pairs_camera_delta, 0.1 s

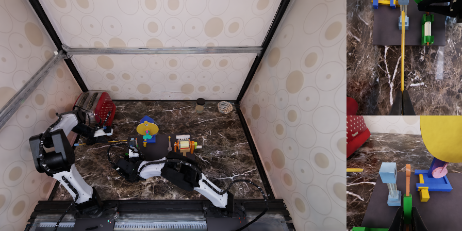R -209 198 902, -6 -46 89, 100 -7 4, 9. L -387 147 884, 50 52 69, 8 77 -64, 3. Camera 885, 0 -64 -77

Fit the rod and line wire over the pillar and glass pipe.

R: position x=-2 y=+1 z=+2 rotation rx=+0.3 ry=-0.9 rz=+0.7 grip=-9 | L: position x=+0 y=+0 z=+0 grip=-3
